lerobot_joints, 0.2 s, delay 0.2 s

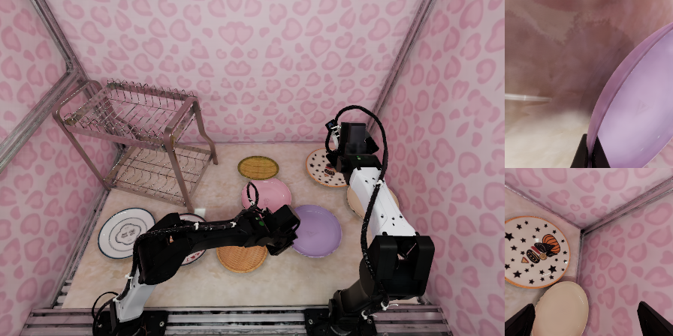R joints -1 89 81 -27 24 -37, 451 -384 272, 74 -42 -53, 8 -73 68, 94. L joints -64 123 91 -26 1 -89, 232 -177 47, 21 -48 -85, 36 -77 52, 6. Camera -130 -52 873, 64 0 -77, -1 -100 -1
{"right_j1.pos": -1.2, "right_j2.pos": 88.5, "right_j3.pos": 80.9, "right_j4.pos": -27.4, "right_j5.pos": 23.9, "right_j6.pos": -37.4, "right_grip.pos": 100, "left_j1.pos": -64.2, "left_j2.pos": 123.4, "left_j3.pos": 91.3, "left_j4.pos": -25.5, "left_j5.pos": 0.8, "left_j6.pos": -88.9, "left_grip.pos": 6}

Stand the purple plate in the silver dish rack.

{"right_j1.pos": -1.2, "right_j2.pos": 88.5, "right_j3.pos": 80.9, "right_j4.pos": -27.4, "right_j5.pos": 23.9, "right_j6.pos": -37.4, "right_grip.pos": 100, "left_j1.pos": -64.3, "left_j2.pos": 120.2, "left_j3.pos": 90.4, "left_j4.pos": -25.2, "left_j5.pos": 0.8, "left_j6.pos": -89.0, "left_grip.pos": 0}
